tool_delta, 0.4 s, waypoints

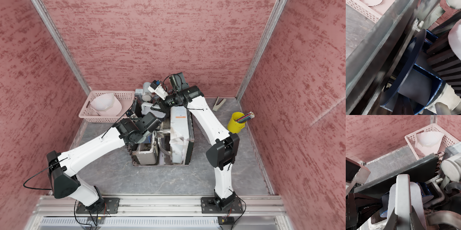R -98 571 500, -83 54 12, 30 26 92, 15. L -152 657 423, -10 76 65, 84 -28 46, 0. Camera 885, 0 79 62, 100 0 0

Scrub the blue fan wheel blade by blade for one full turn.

R516501534500500499485 L496502509501499500500
